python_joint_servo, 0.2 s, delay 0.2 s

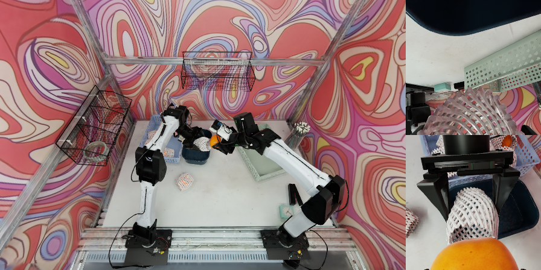R joints 34 95 93 -41 -17 -26, 351 -5 270, 41 64 -64, 89 -44 13, 63. L joints -17 129 127 -84 43 -81, 398 70 181, -13 -68 -72, 91 -38 19, 69. Camera -116 64 882, 64 0 -77, 0 -100 0
right.servo_j([0.590, 1.651, 1.615, -0.717, -0.302, -0.446])
right.gripper.move(0.063)
left.servo_j([-0.294, 2.247, 2.221, -1.466, 0.758, -1.412])
left.gripper.move(0.069)

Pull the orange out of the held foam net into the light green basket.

right.servo_j([0.443, 1.681, 1.618, -0.871, -0.381, -0.648])
right.gripper.move(0.058)
left.servo_j([-0.326, 2.220, 2.208, -1.269, 0.398, -1.627])
left.gripper.move(0.064)
